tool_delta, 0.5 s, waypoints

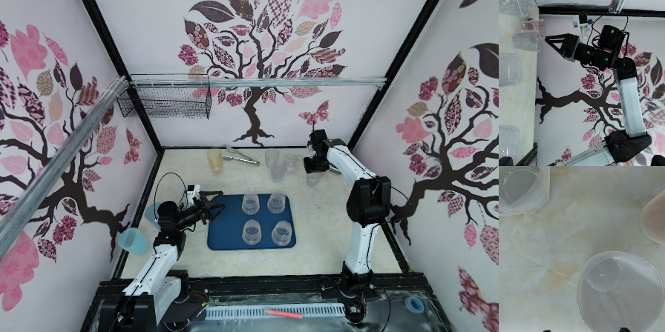R 301 749 611, 2 94 33, 100 -4 8, 37. L -100 649 380, 85 1 53, 0 -100 2, 82. Camera 878, 1 76 65, 100 -1 0

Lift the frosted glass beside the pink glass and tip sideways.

R497502565501502500499 L500500500500499500502
